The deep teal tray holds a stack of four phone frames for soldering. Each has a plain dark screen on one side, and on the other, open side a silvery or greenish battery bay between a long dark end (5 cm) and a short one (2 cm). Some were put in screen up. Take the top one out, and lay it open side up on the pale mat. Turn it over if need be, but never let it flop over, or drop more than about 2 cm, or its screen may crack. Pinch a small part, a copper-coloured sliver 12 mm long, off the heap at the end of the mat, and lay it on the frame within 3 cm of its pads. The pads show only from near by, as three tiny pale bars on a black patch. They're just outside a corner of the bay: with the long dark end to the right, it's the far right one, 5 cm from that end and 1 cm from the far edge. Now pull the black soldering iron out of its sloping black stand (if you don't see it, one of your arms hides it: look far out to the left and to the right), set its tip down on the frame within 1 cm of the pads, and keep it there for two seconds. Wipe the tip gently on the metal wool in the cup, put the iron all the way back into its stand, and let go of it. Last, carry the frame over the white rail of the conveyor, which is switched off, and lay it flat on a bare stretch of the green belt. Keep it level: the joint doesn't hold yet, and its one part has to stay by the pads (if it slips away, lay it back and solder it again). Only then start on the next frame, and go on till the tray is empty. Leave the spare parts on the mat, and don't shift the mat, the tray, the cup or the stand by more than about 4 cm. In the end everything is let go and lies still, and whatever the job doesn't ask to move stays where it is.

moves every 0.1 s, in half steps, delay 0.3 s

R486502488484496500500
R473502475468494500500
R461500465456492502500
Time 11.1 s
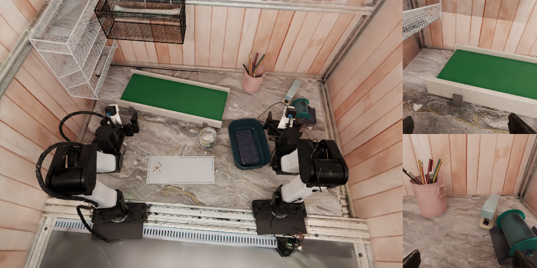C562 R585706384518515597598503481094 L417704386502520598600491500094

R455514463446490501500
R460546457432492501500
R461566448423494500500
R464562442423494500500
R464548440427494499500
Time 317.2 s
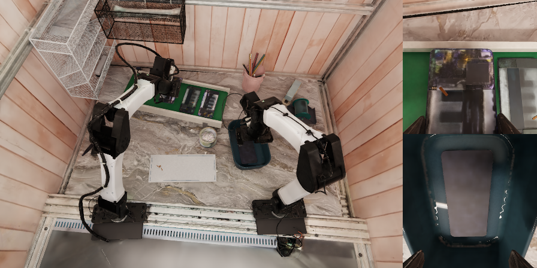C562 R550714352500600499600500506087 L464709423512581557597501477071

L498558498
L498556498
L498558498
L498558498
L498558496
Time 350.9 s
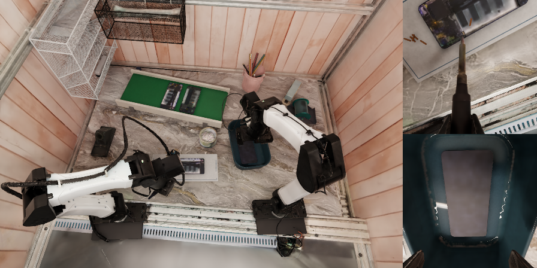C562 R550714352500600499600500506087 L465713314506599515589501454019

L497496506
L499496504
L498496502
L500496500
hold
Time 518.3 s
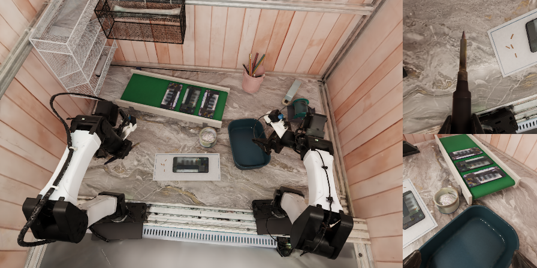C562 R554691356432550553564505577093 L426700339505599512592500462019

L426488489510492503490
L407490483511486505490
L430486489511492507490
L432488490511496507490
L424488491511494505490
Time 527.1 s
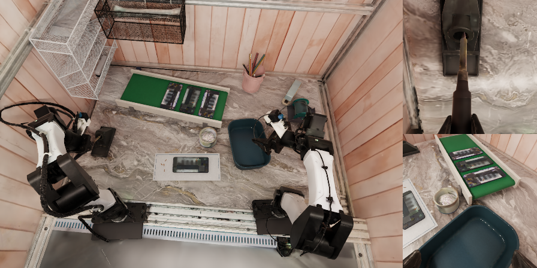C562 R554691356432550553564505577093 L387709348504598519600498491019

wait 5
L497504506500498502490
L496506515
L496510519
L499512522
L499512520
L501512522
L503514522
L502514520
L500512514
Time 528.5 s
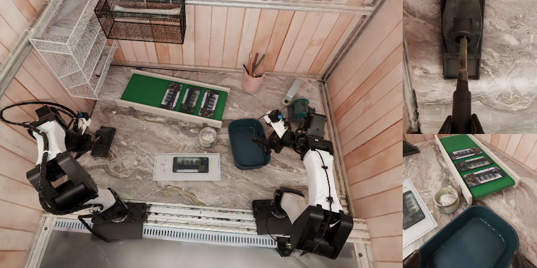C562 R554691356432550553564505577093 L386710350503598520600498492019

L499508510
L499506508
L499506506
L499506506
L499506504
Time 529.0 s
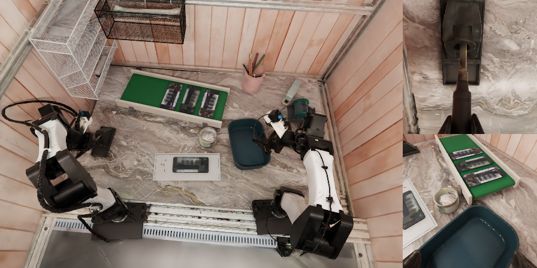C562 R554691356432550553564505577093 L387711352503598520600498492019

L498504502
hold
hold
hold
hold
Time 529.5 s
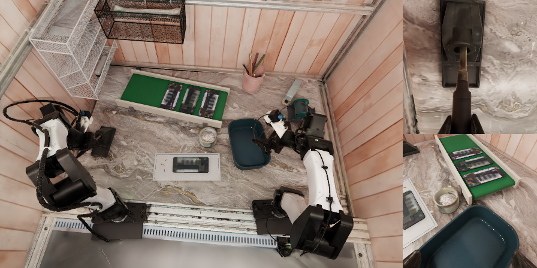C562 R554691356432550553564505577093 L387712353503598520600499493019

hold
L501506510
L501512520502498498490
L502516528
L500516530
L502512532
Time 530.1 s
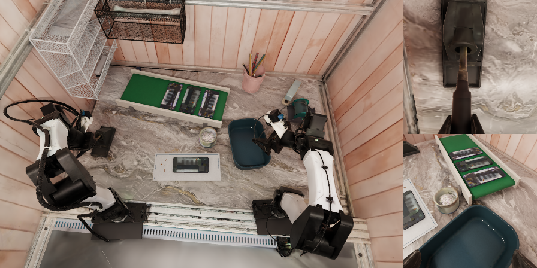C562 R554691356432550553564505577093 L387713353503598519600499493019

L502512530
L501506524
L499504520
L498504518
L498506518
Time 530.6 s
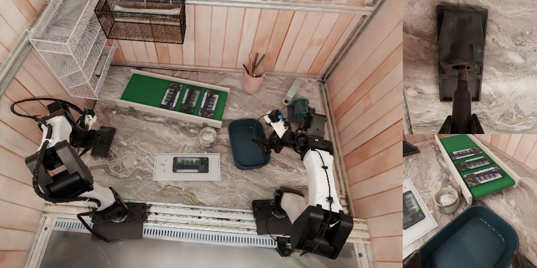C562 R554691356432550553564505577093 L388717357503598519600498493019

L500506518
L502508518502500498490
L502506514
L501504510
L501500508
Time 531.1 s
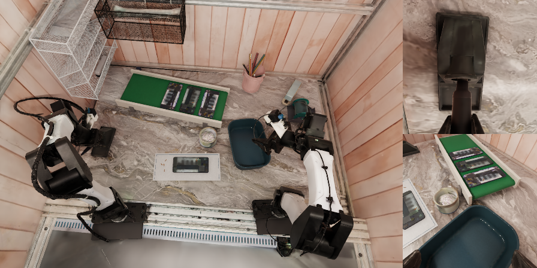C562 R554691356432550553564505577093 L388719360503598519600498494019

L503500508
L503500508
L503500508
L501500508
L503500506
L503498506
L502498504
L502498504
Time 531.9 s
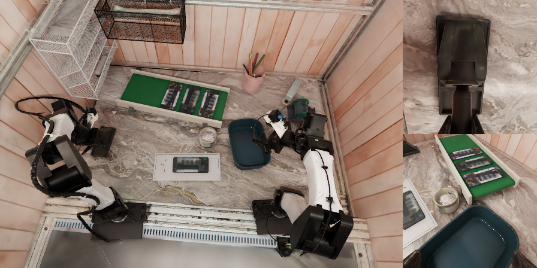C562 R554691356432550553564505577093 L388720361503598519600498494019

L502498504
hold
hold
hold
hold
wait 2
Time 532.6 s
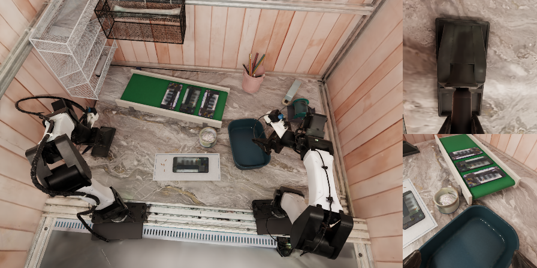C562 R554691356432550553564505577093 L388720361504598519600497494019

L500498500500500500531
L500498500500500500531
L500498500500500502524
L496498497
L496498497
L494498497
L500478482494500499500
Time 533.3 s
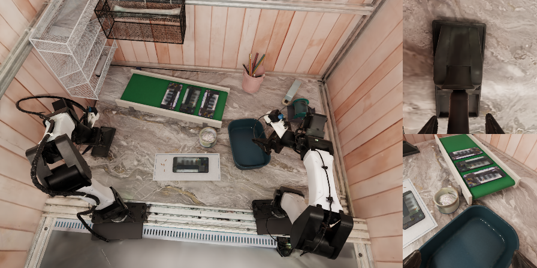C562 R554691356432550553564505577093 L389720362505598520600496493048

L506456465490500497500
L500414472496504499539
L498380480502506500539
L524394479508518499520
L559426470509528495500
L564472464501526490500
L578494464499530488500
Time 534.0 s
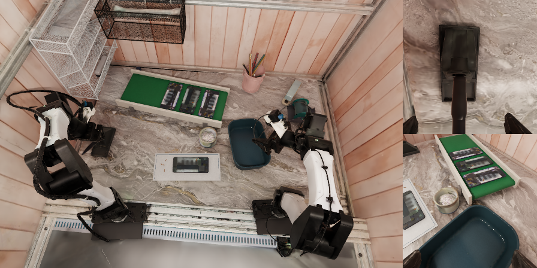C562 R554691356432550553564505577093 L388707362504598521600497492086

L585506469500534488500
L583508469501532490500
L585500471505534489500
L586500475507536489500
L580504476507532489500
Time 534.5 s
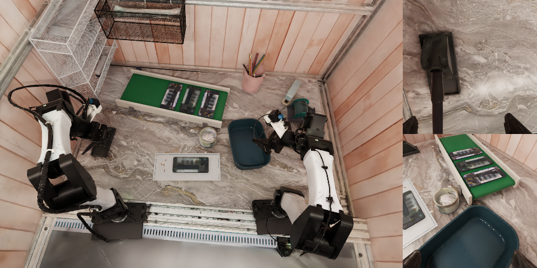C562 R554691356432550553564505577093 L400700359511596524597495476086

L584504475507534489500
L586502477509534491500
L576502480509532491500
L578500482509532491500
L581502484511532491500
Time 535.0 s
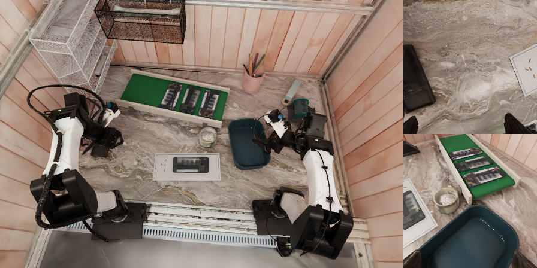C562 R554691356432550553564505577093 L416700355520595525590492456086

L577502484509530491500
L579502484511530491500
L581500486511530491500
L575502487509528491500
L577502486509528489500
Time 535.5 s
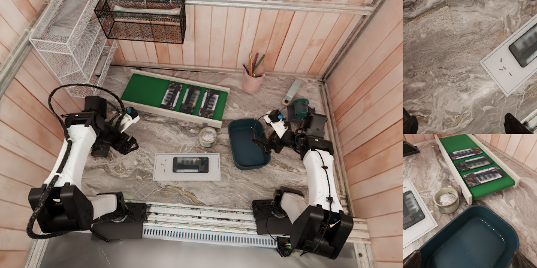C562 R554691356432550553564505577093 L432699352530592524577492437086

L579502486511528489500
L575502485509526489500
L577500486511528489500
L579498488511530489500
L575500487511528489500
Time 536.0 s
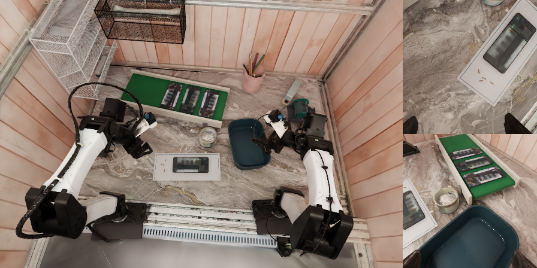C562 R554691356432550553564505577093 L448699349538590521561493421086

L579504488510530487500
L581510488508532487500
L573512491507528489500
L575520491509532489500
L577526490511536489500
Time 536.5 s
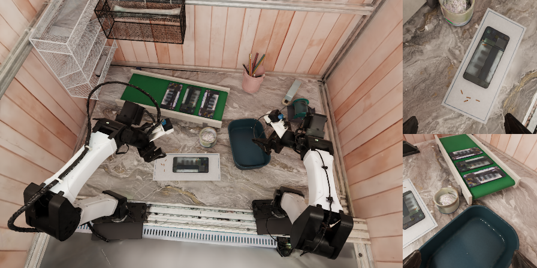C562 R554691356432550553564505577093 L464698346547586518543496410086

L563524490511530489500
L555540491511532489500
L550554494511534489500
L543554493509530491500
L540556495509526491500
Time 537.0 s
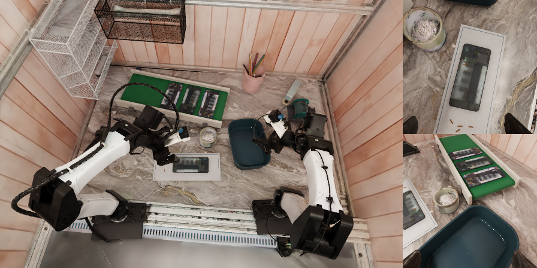C562 R554691356432550553564505577093 L478702342554583511524498403086

L534548498511522491500
L532548498509520491500
L526542499507518493500
L522534497505512493500
L518528498505510493500
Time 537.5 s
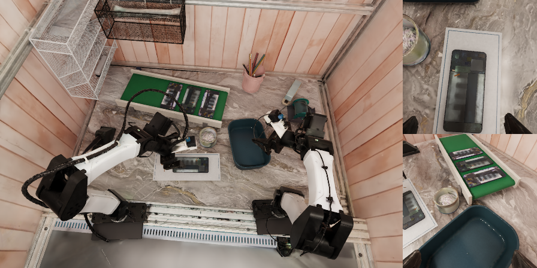C562 R554691356432550553564505577093 L484712340557582505510500400086

L513526494503508494500
L511526493501506496500
L509524493500506496500
L509524493500506498500
L507526493
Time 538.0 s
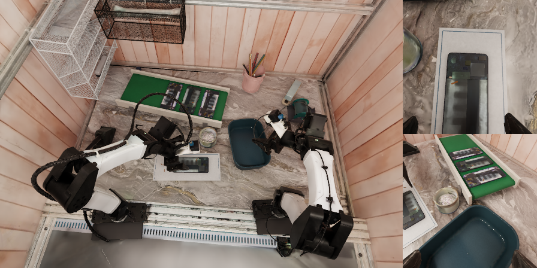C562 R554691356432550553564505577093 L487718340558581504505502400086

L505524489
L503518492
L501512492
L501510494
L501510492
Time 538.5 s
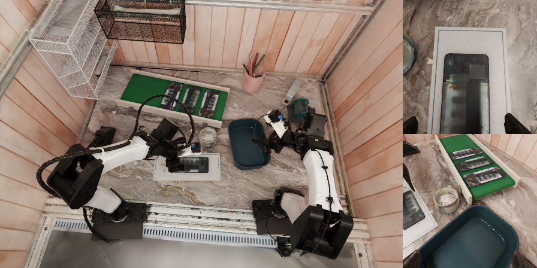C562 R554691356432550553564505577093 L489721340558581503504502400086

L501510492
L499510492
L499506494
hold
hold
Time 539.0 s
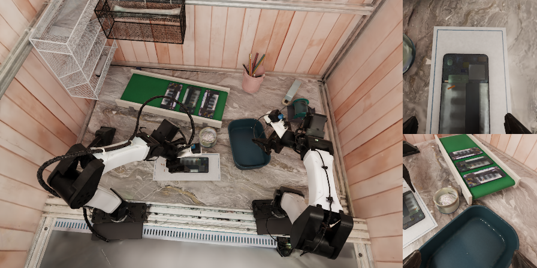C562 R554691356432550553564505577093 L489722340559581503503502400086

hold
hold
hold
L504512503502502498500
L509524507
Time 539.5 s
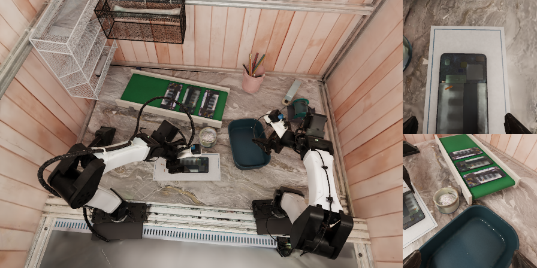C562 R554691356432550553564505577093 L489723339559581503503501400086

L509524507
L509524507
L509518505
L508518503
L506512503
L504510503
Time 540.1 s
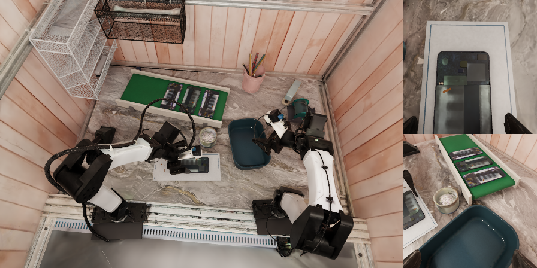C562 R554691356432550553564505577093 L490727340559580502502501400086

L504512503
L502516500500500502500
L502520500
L502512500
L500508502
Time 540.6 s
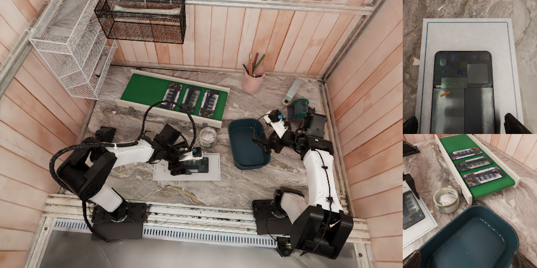C562 R554691356432550553564505577093 L490730339560580502501502400086

hold
L500502504
hold
hold
hold
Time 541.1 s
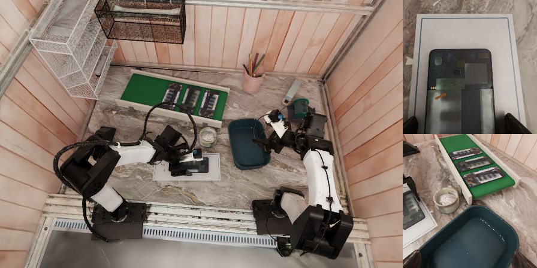C562 R554691356432550553564505577093 L491732339560580502500502400086

hold
hold
L498500502
L498498502
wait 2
L500498502498498500470
L500498502498498500470
L500498500498498500485
L500498500498498500488
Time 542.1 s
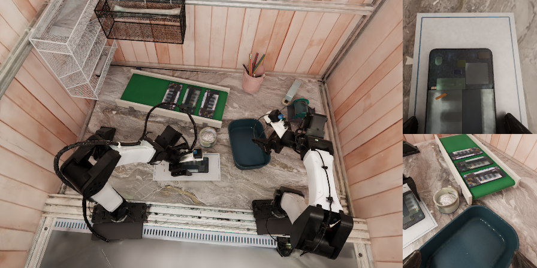C562 R554691356432550553564505577093 L491732339559580502500502400079

L500498500498498500488
L500498500498498500488
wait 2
L505480507500500498490
L512462515504500498490
L510430513504498498490
L507398511505498495490
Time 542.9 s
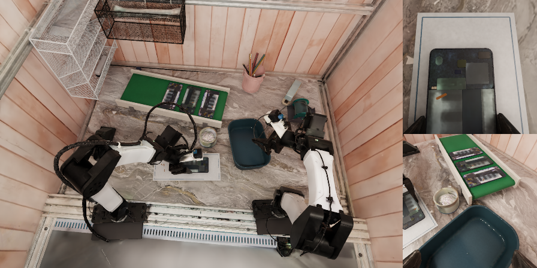C562 R554691356432550553564505577093 L491732339559581502501502400070

L505366526509492491490
L503354538512484486490
L487392556509476491490
L469430570505468493490
L463462573504468498490
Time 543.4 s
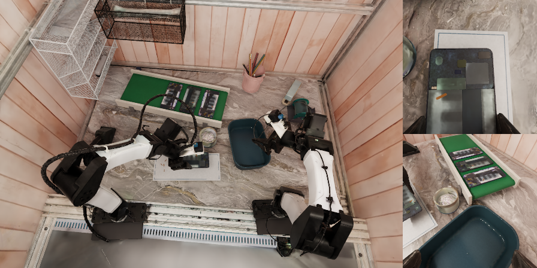C562 R554691356432550553564505577093 L491719341558581504505501400070

L464470579504468498490
L468466585507468495490
L471466590509470493490
L468470595509468493490
L468470597509468495490
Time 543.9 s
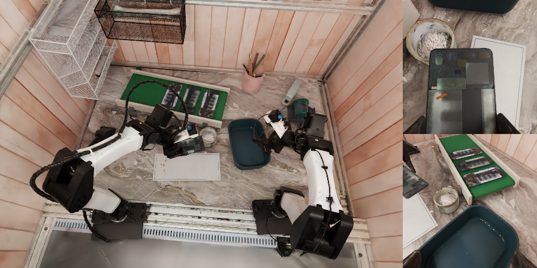C562 R554691356432550553564505577093 L484709352556581515525500403070

L470470595509470495490
L466468597509468495490
L464468599509468495490
L464470595510468497490
L462470598512468497490
